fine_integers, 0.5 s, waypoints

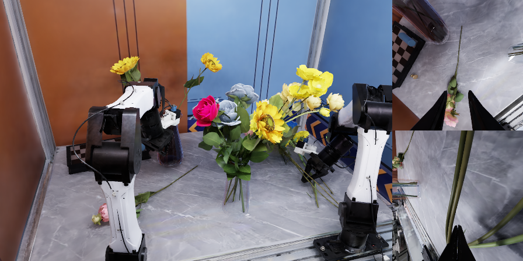R 271 -319 41, 5 62 -78, 32 -75 -57, 3. L 337 179 193, 32 -19 -93, -73 -67 -12, 39. Camera -512 271 721, 85 -21 -48, -24 -97 0
27054,-31950,4134,-24516,-3876,-1991,261,33739,17875,19343,27739,-12656,5898,3911

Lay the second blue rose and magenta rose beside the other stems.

26560,-31906,4271,-24466,-3781,-1777,0,32331,21594,12346,29120,-14296,1850,4002
